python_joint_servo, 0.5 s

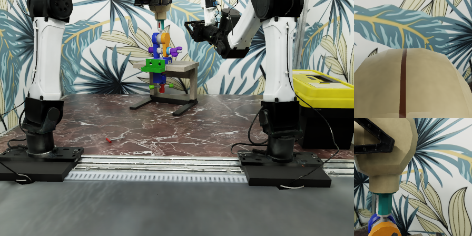R joints 18 102 59 63 -29 5, 460 -78 341, 64 70 30, 72 -69 7, 30. L joints -30 103 108 -15 -6 -2, 491 39 424, 89 -41 -18, -41 -91 1, 90. Camera -658 -73 354, 95 4 -32, 4 -100 0
right.servo_j([0.308, 1.773, 1.038, 1.092, -0.501, 0.093])
right.gripper.move(0.030)
left.servo_j([-0.526, 1.791, 1.878, -0.254, -0.110, -0.029])
left.gripper.move(0.090)

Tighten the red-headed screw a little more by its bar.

right.servo_j([0.363, 1.797, 0.917, 1.136, -0.212, -0.197])
